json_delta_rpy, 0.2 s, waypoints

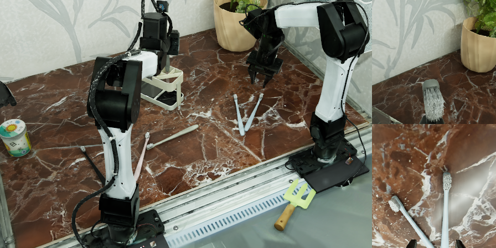R 296 -262 89, 5 9 -99, -76 -64 -10, 33. L 443 -9 250, 80 -52 -30, -54 -84 -1, 7. Camera -590 402 968, 65 -30 -70, -42 -91 0

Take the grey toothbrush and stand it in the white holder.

{"right": {"position": {"x": 4.4, "y": 0.3, "z": -23.6}, "rotation": {"roll": 4.4, "pitch": 0.9, "yaw": 2.4}}, "left": {"position": {"x": 1.5, "y": -5.0, "z": -42.6}, "rotation": {"roll": 0.5, "pitch": -0.6, "yaw": 0.1}, "grip": 0.00}}
